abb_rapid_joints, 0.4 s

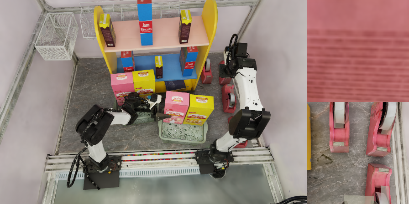R joints -11 93 93 -59 3 -10, 396 -391 240, 50 -15 -85, -7 -99 13, 22. L joints -40 103 42 63 59 -2, 222 -69 197, -17 -99 3, -99 17 1, 84. Camera -155 24 992, 47 -2 -88, -7 -100 -2
T_ROB_R: MoveAbsJ [-10.5,92.8,92.9,-58.8,3.4,-10.2], vmax, fine, tool0;
T_ROB_R: g_MoveTo 22.4;
T_ROB_L: MoveAbsJ [-39.8,102.9,41.8,63.4,59.4,-1.6], vmax, fine, tool0;
T_ROB_L: g_MoveTo 84.1;

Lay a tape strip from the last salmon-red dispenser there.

T_ROB_R: MoveAbsJ [-3.5,83.0,90.3,-63.3,8.4,-10.0], vmax, fine, tool0;
T_ROB_R: g_MoveTo 16.8;
T_ROB_L: g_MoveTo 84.3;
